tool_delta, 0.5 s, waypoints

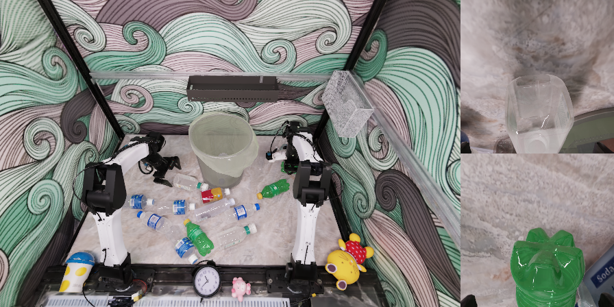R 291 808 610, 10 99 11, 9 -12 99, 91. L -257 806 538, 40 92 1, 30 -14 95, 94. Camera 879, 0 76 64, 100 0 0

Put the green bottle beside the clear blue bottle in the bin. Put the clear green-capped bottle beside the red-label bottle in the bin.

R498508526495500501499 L498506537499500502501
